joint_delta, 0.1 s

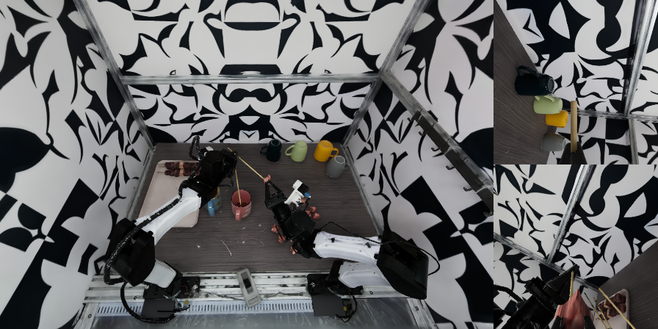R joints 57 73 28 57 36 55, 280 -54 281, 92 35 17, 30 -38 -87, 16. L joints -31 86 64 9 -7 -86, 425 69 281, 88 -41 -25, 19 -20 96, 3. Camera -128 41 909, 62 -2 -78, -2 -100 1

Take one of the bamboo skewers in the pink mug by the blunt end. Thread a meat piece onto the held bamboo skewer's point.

R500500500500500500497 L487501498502495499497
